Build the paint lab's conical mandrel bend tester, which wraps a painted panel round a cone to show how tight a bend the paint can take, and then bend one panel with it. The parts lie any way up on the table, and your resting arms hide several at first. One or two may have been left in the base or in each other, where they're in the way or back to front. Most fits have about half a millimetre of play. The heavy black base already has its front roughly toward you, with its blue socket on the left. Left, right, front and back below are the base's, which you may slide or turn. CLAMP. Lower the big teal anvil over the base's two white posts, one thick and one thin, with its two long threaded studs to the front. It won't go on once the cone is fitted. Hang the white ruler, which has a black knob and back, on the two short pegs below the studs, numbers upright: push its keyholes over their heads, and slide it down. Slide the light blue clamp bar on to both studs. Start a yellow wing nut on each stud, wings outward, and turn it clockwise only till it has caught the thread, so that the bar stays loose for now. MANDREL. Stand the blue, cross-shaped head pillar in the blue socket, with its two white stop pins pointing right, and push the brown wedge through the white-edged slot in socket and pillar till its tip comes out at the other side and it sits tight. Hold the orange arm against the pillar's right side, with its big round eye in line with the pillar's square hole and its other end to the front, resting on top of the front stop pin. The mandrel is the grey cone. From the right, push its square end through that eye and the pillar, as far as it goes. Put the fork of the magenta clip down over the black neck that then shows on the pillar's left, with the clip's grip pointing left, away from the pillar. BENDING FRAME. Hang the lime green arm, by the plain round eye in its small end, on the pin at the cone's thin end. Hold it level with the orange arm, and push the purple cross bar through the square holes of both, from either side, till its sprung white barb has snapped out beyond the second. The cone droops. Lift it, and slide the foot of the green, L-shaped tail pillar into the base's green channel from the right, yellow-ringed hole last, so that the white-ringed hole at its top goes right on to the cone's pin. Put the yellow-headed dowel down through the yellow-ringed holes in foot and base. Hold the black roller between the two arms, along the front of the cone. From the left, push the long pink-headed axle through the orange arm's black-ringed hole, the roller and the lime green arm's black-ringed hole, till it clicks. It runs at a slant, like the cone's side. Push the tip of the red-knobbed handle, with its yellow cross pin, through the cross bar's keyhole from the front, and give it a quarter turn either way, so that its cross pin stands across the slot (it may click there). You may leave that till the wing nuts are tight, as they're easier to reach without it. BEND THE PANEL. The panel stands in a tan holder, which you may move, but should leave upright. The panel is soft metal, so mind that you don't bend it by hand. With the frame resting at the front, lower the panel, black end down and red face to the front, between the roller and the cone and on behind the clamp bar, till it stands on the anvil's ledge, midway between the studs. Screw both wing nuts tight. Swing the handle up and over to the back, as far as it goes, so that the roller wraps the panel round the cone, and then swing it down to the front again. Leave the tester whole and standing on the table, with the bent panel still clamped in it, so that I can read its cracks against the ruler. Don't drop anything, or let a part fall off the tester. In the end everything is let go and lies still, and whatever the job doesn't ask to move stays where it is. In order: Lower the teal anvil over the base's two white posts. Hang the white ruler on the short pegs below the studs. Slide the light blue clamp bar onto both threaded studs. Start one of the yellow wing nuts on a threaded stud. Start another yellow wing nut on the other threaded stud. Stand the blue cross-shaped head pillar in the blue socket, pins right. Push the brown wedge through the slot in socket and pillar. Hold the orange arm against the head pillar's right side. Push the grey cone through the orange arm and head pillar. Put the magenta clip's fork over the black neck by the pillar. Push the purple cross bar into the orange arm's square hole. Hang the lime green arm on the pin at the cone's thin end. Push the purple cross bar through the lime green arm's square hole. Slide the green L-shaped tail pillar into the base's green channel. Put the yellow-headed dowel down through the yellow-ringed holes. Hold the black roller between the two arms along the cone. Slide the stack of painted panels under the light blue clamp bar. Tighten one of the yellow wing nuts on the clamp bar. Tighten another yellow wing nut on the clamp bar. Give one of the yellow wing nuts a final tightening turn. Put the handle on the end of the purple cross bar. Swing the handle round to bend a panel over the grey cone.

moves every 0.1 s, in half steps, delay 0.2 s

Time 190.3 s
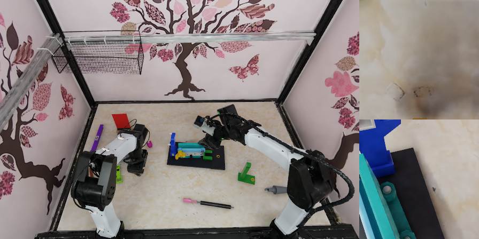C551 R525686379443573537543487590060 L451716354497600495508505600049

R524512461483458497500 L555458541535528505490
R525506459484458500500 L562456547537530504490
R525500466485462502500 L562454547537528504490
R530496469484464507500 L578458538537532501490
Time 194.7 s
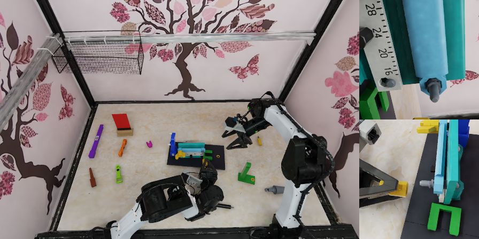C551 R550682370425565488491507599060 L525705355500506600512401506049

L489472507508496479490
L489470514507496481490
L491470518509496482490
L492472521509498482490
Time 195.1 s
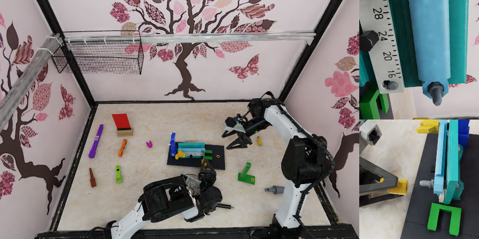C551 R550682370425565488491507599060 L525705355500505600509401505049

L493472519508498484490
L495468516508498484490
L498464511508498484490
L499464509508500484490
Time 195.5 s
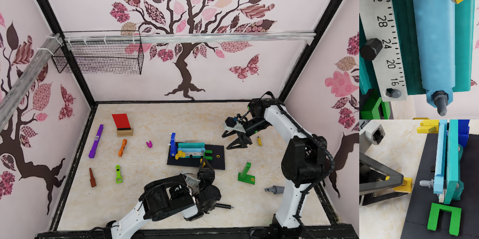C551 R550682370425565488491507599060 L523706357498505600509401505049

L499464509508500484490
L499464509508498484490
L500466507508498484490
L501470505507500485490
L502474504505500489490
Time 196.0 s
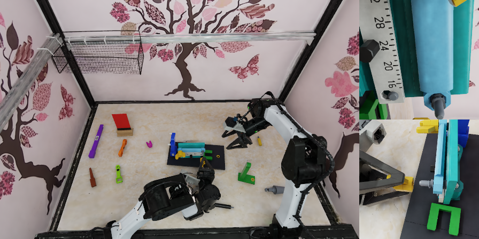C551 R550682370425565489491507599060 L523706357498504600507400504049

L502480501502500492490
L502484501
L503486499
L503488499
